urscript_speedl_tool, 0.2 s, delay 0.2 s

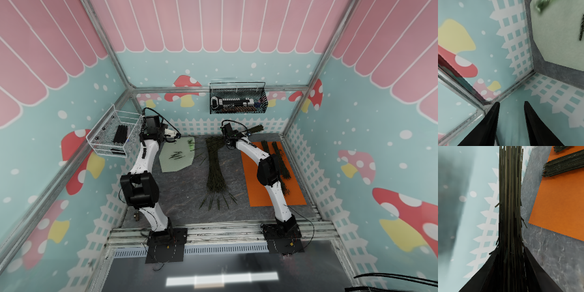R 140 716 702, 36 54 76, 31 70 -64, 38. L -341 602 645, -19 52 84, -28 79 -55, 39. Camera 884, 1 76 65, 100 -2 0

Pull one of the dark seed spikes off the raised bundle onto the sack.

speedl(in_tool([-0.086, -0.034, -0.055, 0.43, 0.20, 0.49]), a=5) # right
rq_move(255) # right
speedl(in_tool([0.000, 0.000, 0.000, 0.00, 0.00, 0.00]), a=5) # left
rq_move(147) # left
